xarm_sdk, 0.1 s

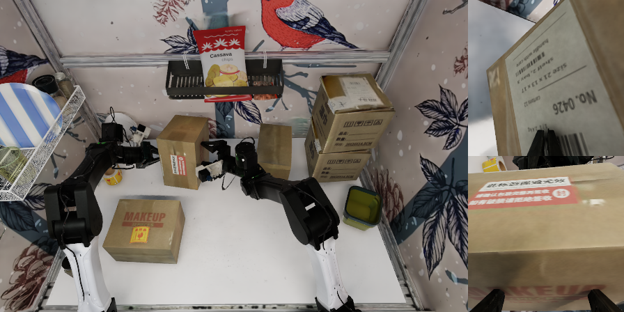R 505 47 198, 55 83 -10, 28 -7 96, 76. L 525 198 176, 34 -82 -46, -24 -55 80, 0. Camera -116 -43 909, 65 -2 -76, -4 -100 -1
right.set_servo_cartesian([505.1, 47.0, 197.6, 95.9, -15.6, 144.9])
right.set_gripper_position(719)
left.set_servo_cartesian([524.9, 197.7, 175.7, 119.8, -22.4, 10.4])
left.set_gripper_position(0)

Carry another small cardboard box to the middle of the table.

right.set_servo_cartesian([455.0, 24.0, 221.4, 102.6, -27.1, 139.5])
right.set_gripper_position(726)
left.set_servo_cartesian([489.3, 124.5, 228.0, 116.5, -23.4, 3.1])
